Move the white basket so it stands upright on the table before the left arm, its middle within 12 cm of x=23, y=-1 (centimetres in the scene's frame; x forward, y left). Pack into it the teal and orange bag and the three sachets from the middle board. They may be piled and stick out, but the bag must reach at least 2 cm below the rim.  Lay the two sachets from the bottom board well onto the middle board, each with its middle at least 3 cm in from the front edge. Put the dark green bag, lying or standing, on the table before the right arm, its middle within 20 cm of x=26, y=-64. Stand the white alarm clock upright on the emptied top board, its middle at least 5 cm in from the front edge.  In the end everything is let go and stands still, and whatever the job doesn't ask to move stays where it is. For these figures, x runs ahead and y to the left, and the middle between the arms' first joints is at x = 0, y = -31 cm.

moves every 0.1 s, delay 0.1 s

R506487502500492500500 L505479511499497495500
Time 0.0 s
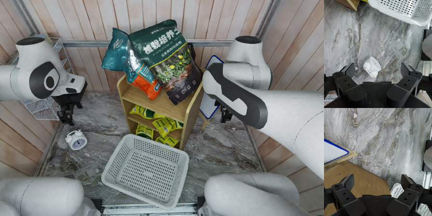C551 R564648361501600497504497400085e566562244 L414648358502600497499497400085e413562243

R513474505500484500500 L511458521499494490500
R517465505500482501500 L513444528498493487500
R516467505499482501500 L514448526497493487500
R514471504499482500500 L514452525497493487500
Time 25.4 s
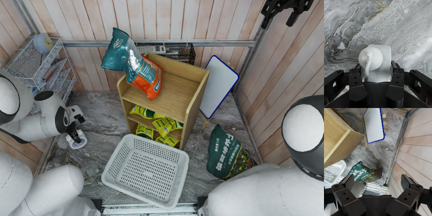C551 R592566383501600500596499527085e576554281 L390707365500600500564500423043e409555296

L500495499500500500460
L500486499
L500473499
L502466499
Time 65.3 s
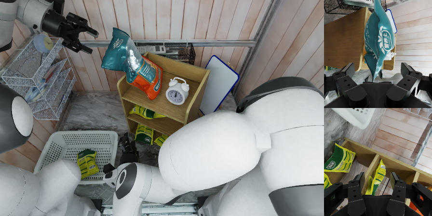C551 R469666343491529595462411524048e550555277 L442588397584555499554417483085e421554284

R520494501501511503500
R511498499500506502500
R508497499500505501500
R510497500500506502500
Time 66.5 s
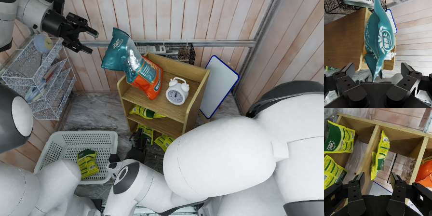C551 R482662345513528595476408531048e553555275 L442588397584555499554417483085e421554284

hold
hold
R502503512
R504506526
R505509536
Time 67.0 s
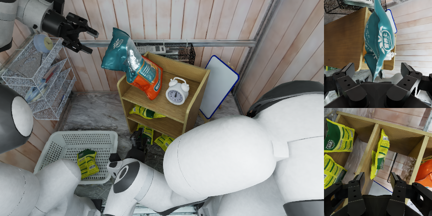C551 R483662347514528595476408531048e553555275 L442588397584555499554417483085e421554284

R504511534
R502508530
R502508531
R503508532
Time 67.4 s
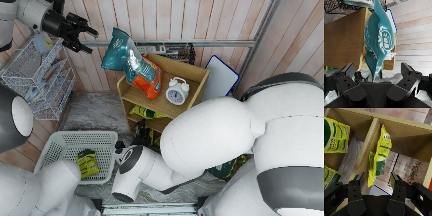C551 R485666361514528595476408531048e550555281 L442588397584555499554417483085e421554284

R503507530
R502504522
R501502517
R501502514
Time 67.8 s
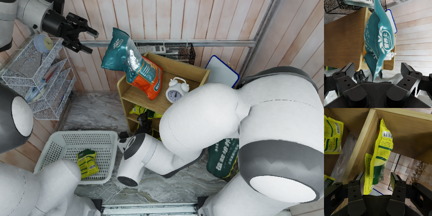C551 R487668372514528595476408531048e548556287 L442588397584555499554417483085e421554284

R501502515
R502502515
R501501514
R500500508500499501467
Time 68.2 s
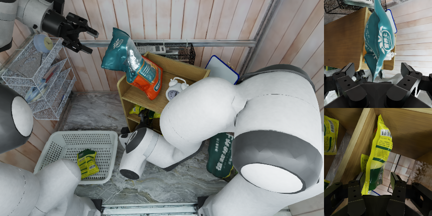C551 R488668378514528595476408531048e547556289 L442588397584555499554417483085e421554284

R500500504500500501467
R500498502502500500460
R500497501505500499466
R499498500508499499475
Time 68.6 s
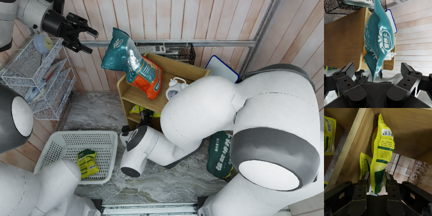C551 R488667379514526595476407529021e547557290 L442588397584555499554417483085e421554284

R500501498510499499482
R501501496510499499485
R502497496510500498486
R500494491507500499486
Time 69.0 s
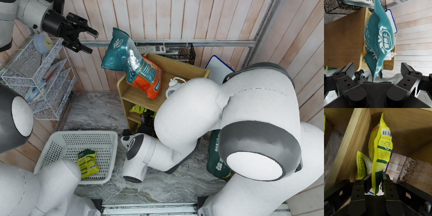C551 R489667379514513598474405516014e543558294 L442588397584555499554417483085e421554284

R497495488504500500490
R497497486
R500497492
R500497495501500500490
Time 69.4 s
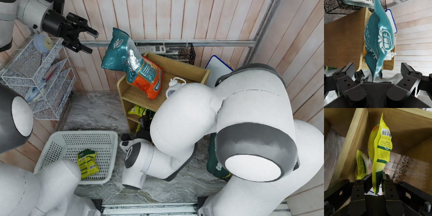C551 R488665374514508599473404511014e541559294 L442588397584555499554417483085e421554284

R499496494
R498496492502500500490
R499496492
R500497493
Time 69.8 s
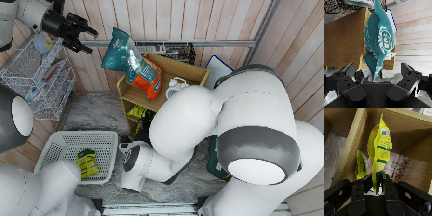C551 R487665372514507599473404510013e540559293 L442588397584555499554417483085e421554284

R499498493
R499497495
R500497498
R501498501
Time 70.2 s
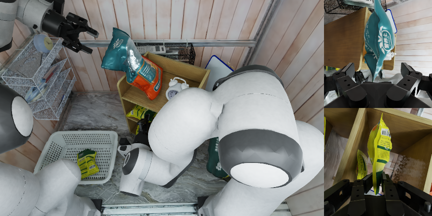C551 R487664369514506599473404510013e540559292 L442588397584555499554417483085e421554284

R501498501
hold
hold
hold
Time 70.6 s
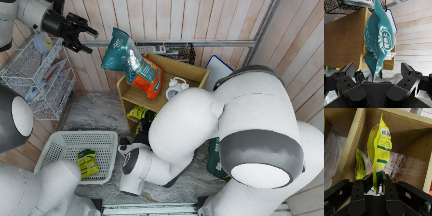C551 R487664370514506599473404510013e540559291 L442588397584555499554417483085e421554284

hold
R496499486
R493498471
R494493461
R499488463
R506483470
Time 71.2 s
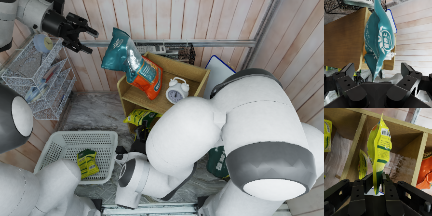C551 R485662358514506599473404509013e541558287 L442588397584555499554417483085e421554284

R509481471
R509480470
R508481470500499499490
R496485472497493499490
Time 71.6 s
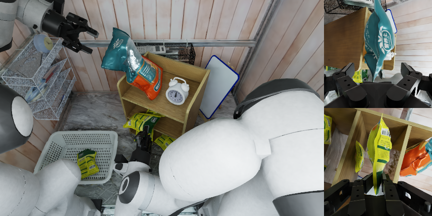C551 R488654346514506599473404509013e552555275 L442588397584555499554417483085e421554284

R486490475494488499490
R477497485491484498490
R474504495491484497490
R469511503490483497490
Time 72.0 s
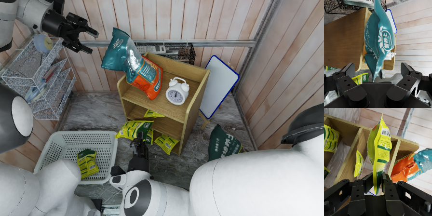C551 R481651337495514599469406512013e565555265 L442588397584555499554417483085e421554284

R468511506491483498490
R467511505491483498490
R468510506491483498490
R467511505490483498490
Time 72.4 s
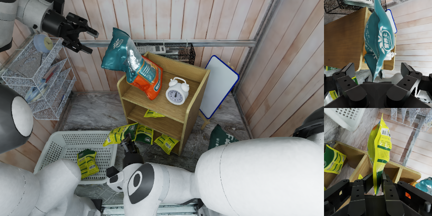C551 R468656338472528592462409516013e567555266 L442588397584555499554417483085e421554284

R466512506490482498490
R466513505490482498490
R466513505490483498490
R466513505491484499490
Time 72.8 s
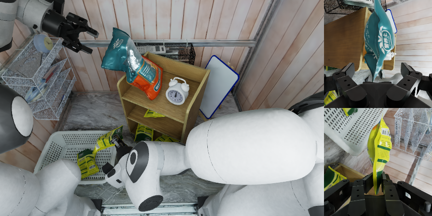C551 R454661339452541577454413518013e562554272 L442588397584555499554417483085e421554284

R465515505491484499490
R468521504493487499490
R470523504494490499490
R473526500496493500490
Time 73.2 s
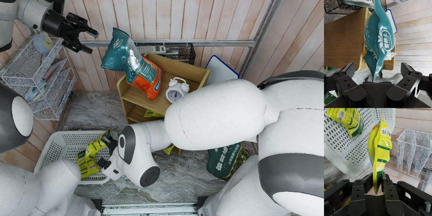C551 R442668341439550561448416517013e552555283 L442588397584555499554417483085e421554284

R476527499497495500490
R485517501
R488515500499499500490
R489514499499498500490
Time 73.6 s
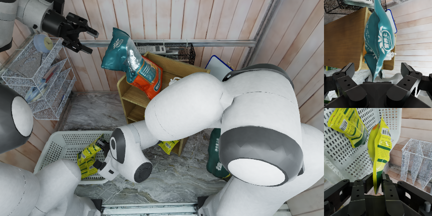C551 R434677341436553556447417517013e541558293 L442588397584555499554417483085e421554284

R487518500
R490514501
R494509500
R497508498
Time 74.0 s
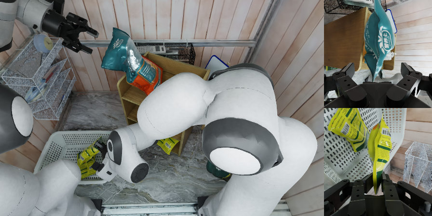C551 R430683342435553555446417516013e537561297 L442588397584555499554417483085e421554284

R498511499
R498511500499500501488
R497507500499499501488
R497507500499499500488
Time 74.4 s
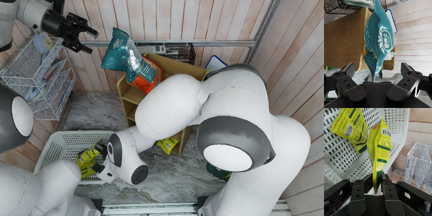C551 R430686341435553554446417516012e535562298 L442588397584555499554417483085e421554284

R498507500
R499505500
hold
R499500500500500501536
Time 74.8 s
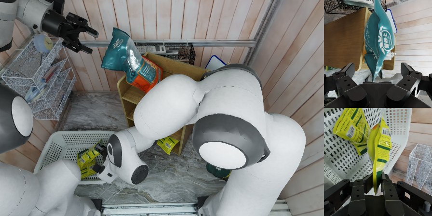C551 R430688341435554554446418517011e533563299 L442588397584555499554417483085e421554284

R499499500500500501536
R499499500500500500535
R500500500499500500526
R500500500499500500517
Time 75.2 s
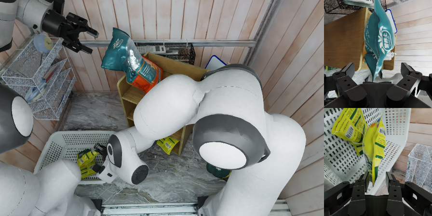C551 R429687341434553554446417516036e533563299 L442588397584555499554417483085e421554284

R501501500500501500508
R500501500
hold
hold
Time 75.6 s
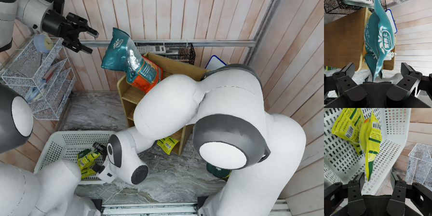C551 R429687341435553554447417517048e534562299 L442588397584555499554417483085e421554284

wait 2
R510487494
R519474489500501500500
R530473494500508501500
R533484504501513502500
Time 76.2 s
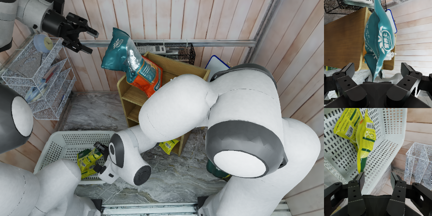C551 R434681339436553555448417519048e539560295 L442588397584555499554417483085e421554284

R533498511502516500500
R532496511502517500500
R533491508502518499500
R534492506502518498500
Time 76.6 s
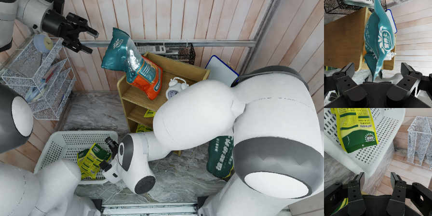C551 R447678344450551570454416529048e547556287 L442588397584555499554417483085e421554284

R535494506502518498495
R533492507503518498495
R534491506503518497495
R534492505502518497500
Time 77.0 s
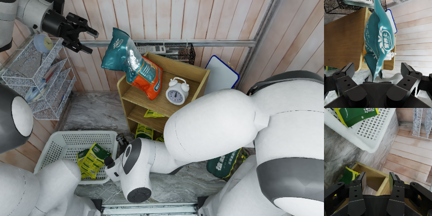C551 R461675347471550582461416538043e552555281 L442588397584555499554417483085e421554284

R533492504502518497500
R534492505502518497500
R533491504502518497500
R533491504502518497500
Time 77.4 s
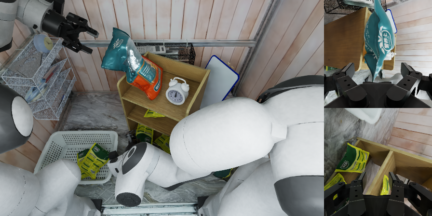C551 R475672349496548588469416545041e555554278 L442588397584555499554417483085e421554284

R531492504502517497495
R525494503501514497495
R519494503501510498500
R511496501501506499500
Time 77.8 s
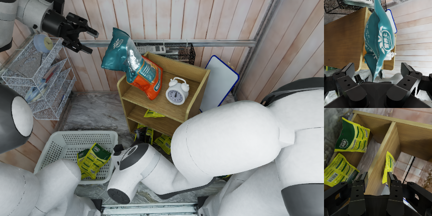C551 R487669351518546587476416549036e557554276 L442588397584555499554417483085e421554284

R510497501501505499500
R510498501501505499500
R510497502501505499500
R508498501500505500500
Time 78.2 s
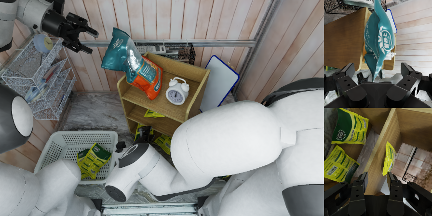C551 R491668352525545586479416550036e557554276 L442588397584555499554417483085e421554284

R508498501500505500500
R508498502501504499500
R508498502501503499500
R507499501500503499500
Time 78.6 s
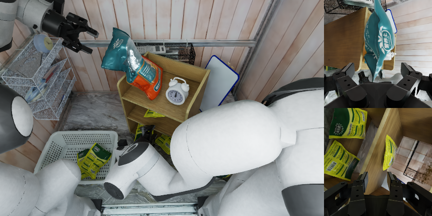C551 R494667352530544585482416550036e557554276 L442588397584555499554417483085e421554284

R504499500
R502499500
hold
hold
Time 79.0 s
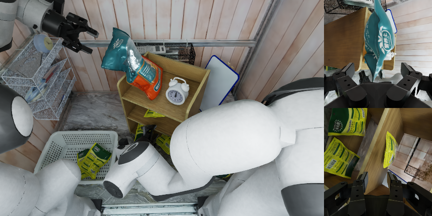C551 R495667353532544584482416551036e556554277 L442588397584555499554417483085e421554284

hold
R505503513500502500500
R508507526
R509510536500503500500
R507512535
R508506531501501500500
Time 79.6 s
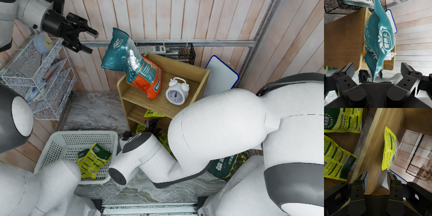C551 R499669363536544582484416552036e554555281 L442588397584555499554417483085e421554284

R510504531
R511502529
R509503527
R507502520
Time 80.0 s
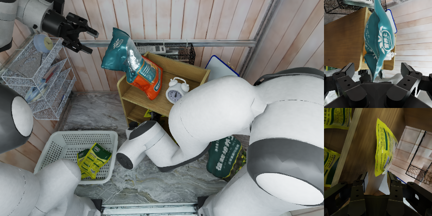C551 R503671375536543582484416551036e552555286 L442588397584555499554417483085e421554284

R505502515
R504502513
R504501514
R503501510
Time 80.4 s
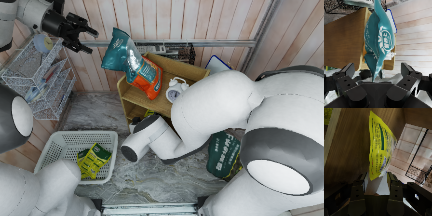C551 R506671381536543583484416551036e552555288 L442588397584555499554417483085e421554284

R500500504
R498500500500500500479
R499499500500500500479
R499499500500501500468
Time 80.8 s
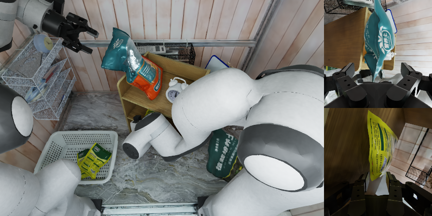C551 R506671382536544582484416551028e552555289 L442588397584555499554417483085e421554284

R500498500500500500477
R497498489500502500480
R494499477501503500480
R492499468501503500480
